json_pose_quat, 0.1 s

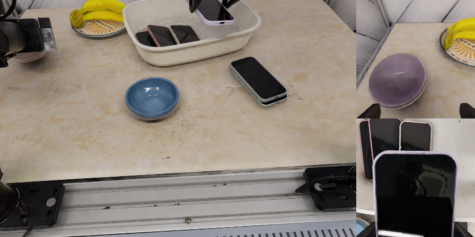R 397 -81 155, 28 19 -94, 27 -96 -11, 75. L 383 352 110, 88 20 -44, 18 -98 -8, 87. Camera -155 14 410, 65 -2 -76, -5 -100 -2
{"right": {"position": [0.397, -0.081, 0.155], "rotation": [0.077, -0.977, -0.126, -0.154], "gripper": 0.075}, "left": {"position": [0.383, 0.352, 0.110], "rotation": [0.085, -0.846, -0.057, -0.523], "gripper": 0.087}}

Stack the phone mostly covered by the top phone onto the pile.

{"right": {"position": [0.359, -0.130, 0.170], "rotation": [0.065, -0.967, -0.143, -0.199], "gripper": 0.061}, "left": {"position": [0.383, 0.352, 0.111]}}
